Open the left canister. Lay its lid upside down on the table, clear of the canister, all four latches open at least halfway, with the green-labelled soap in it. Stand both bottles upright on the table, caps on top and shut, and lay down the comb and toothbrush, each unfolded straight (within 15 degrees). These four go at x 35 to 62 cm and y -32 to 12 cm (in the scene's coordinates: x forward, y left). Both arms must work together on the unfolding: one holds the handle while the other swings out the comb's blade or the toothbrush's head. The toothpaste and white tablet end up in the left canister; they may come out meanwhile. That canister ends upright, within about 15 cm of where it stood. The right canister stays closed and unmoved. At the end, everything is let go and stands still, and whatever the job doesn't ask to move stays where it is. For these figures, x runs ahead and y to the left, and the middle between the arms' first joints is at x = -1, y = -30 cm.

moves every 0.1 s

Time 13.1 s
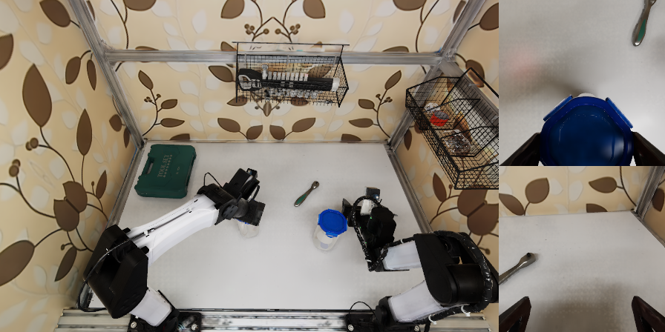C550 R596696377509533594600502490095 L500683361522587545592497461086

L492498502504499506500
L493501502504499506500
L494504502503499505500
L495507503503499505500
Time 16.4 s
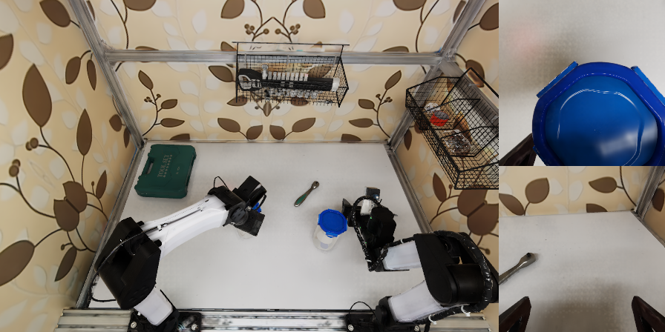C550 R596696377509533594600502490095 L496691356506592538591511461094

L520476518511500491500
L520477518511500491500
L519478517510500491500
L516481515509500491500
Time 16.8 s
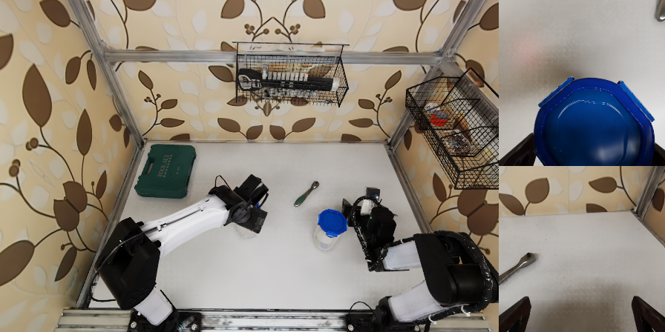C550 R596696377509533594600502490095 L498688358508590542591510461094

L509488509505499494500
L502494502502499498500
L498491495
L495487490498500501500
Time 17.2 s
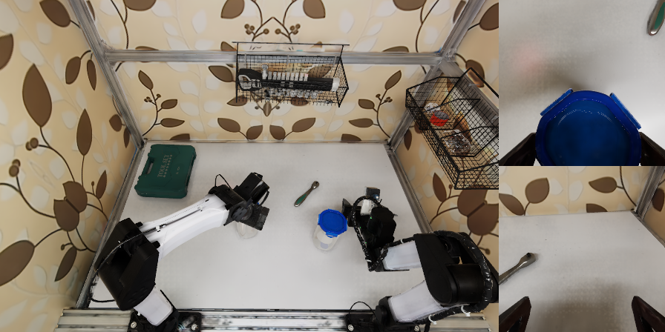C550 R596696377509533594600502490095 L500686360511588546592509461094

L503472490501504497500
L510461492505508493500
L506464491508514489496
L501473489509520486500
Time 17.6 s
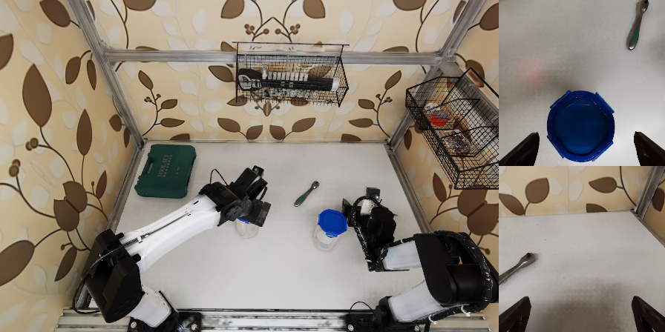C550 R596696377509533594600502490095 L502673358521583551589505456092

L492488488510524485492
L488500489510525485494
L489506491512527485491
L494506491513529483494
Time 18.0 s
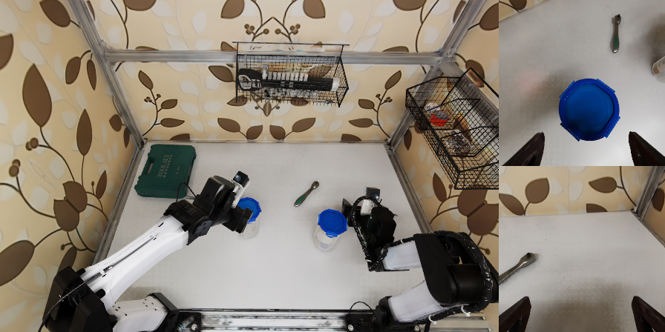C550 R596696377509533594600502490095 L494673355541574554581498441082

L498504492515530482491
L500502492517530481494
L502499492518531481491
L502497492519531481494
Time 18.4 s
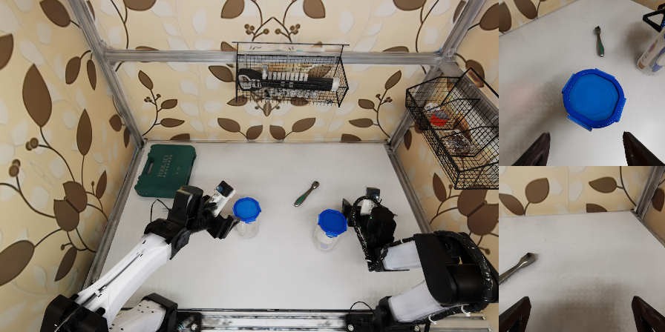C550 R596696377509533594600502490095 L488677354562559552567494426071

L503493492520530481491
L504492491521530481493
L504492495521528481491
L503491499522526482494
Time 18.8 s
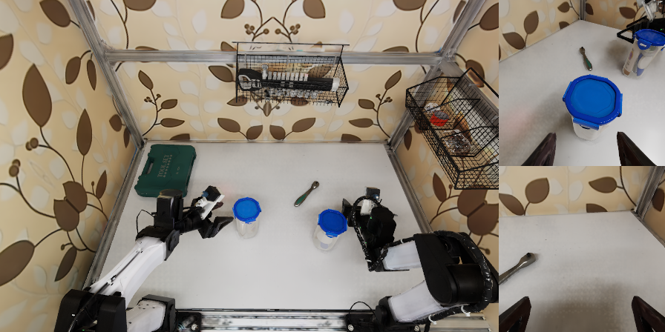C550 R596696377509533594600502490095 L486677356579541546551497414059

L504492499521522482493
L506492498521520482500
L508498495518516483500
L507503494515513484500
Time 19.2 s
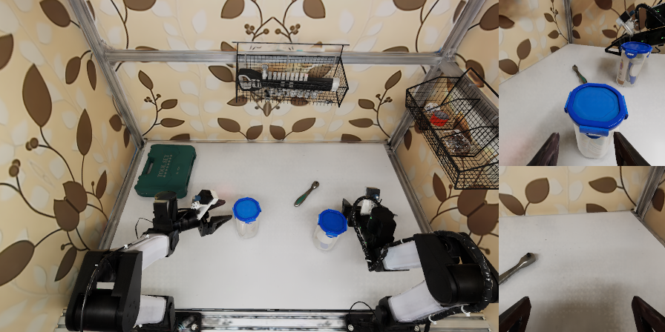C550 R596696377509533594600502490095 L487680358589522540540502408054

L507514489506509487500
L507523486499508489500
L505514486499506492500
L504504488500506495500
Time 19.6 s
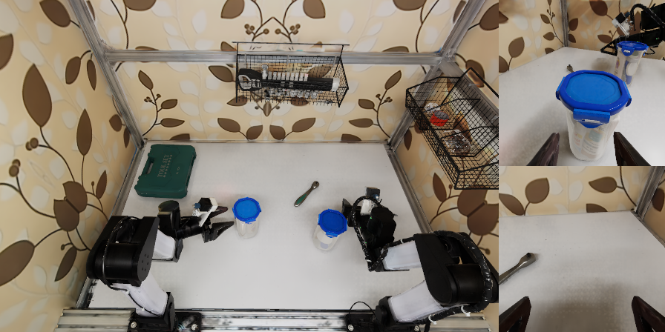C550 R596696377509533594600502490095 L488688358591516537538497408054

L502494489503505496500
L502495489502505497500
L502497489501505497500
L502499488499505498500
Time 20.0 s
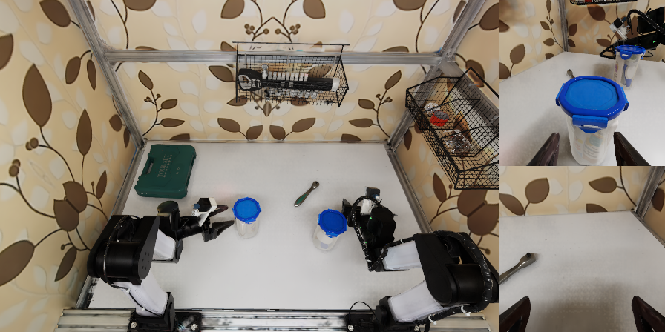C550 R596696377509533594600502490095 L488686357592513536537499407054

L501501490499504498500
L501502492498503499500
L501502495
L500502498
